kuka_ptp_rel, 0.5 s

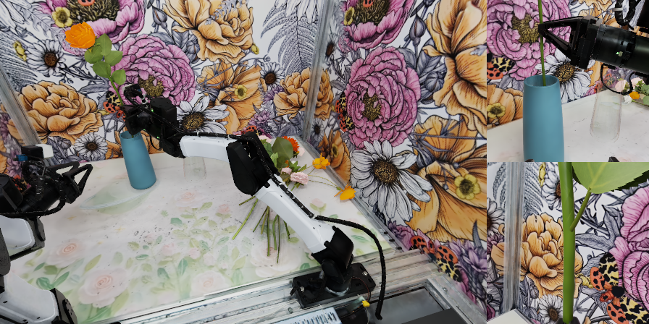R joints 42 149 136 25 0 -7, 548 185 312, 73 65 20, 64 -76 12, 4. L joints 22 75 21 61 57 -9, 338 287 243, 81 -58 7, -58 -81 3, 45. Camera -284 7 633, 80 -20 -57, -25 -97 0

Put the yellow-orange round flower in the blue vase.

R: PTP_REL {A1 -0.01, A2 1.00, A3 -0.02, A4 -2.85, A5 -0.07, A6 0.55}
R: GRIP(0.0)
L: GRIP(45.1)
